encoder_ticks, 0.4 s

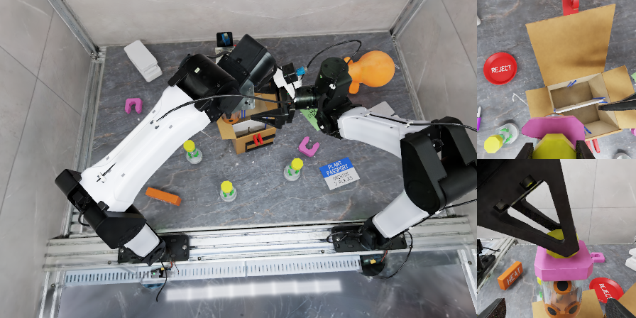R joints 24 102 54 45 -69 -1, 324 5 245, -4 100 -2, 100 4 -2, 80. L joints -46 101 108 -73 -25 -42, 328 66 283, 57 1 -82, 2 -100 1, 31. Camera -21 53 804, 34 0 -94, -5 -100 -2
2315,3203,2662,2559,1259,2034,80,1521,3192,3277,1222,1764,1570,31

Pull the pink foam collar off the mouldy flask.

2319,3209,2674,2577,1269,2041,78,1521,3192,3277,1222,1764,1570,0
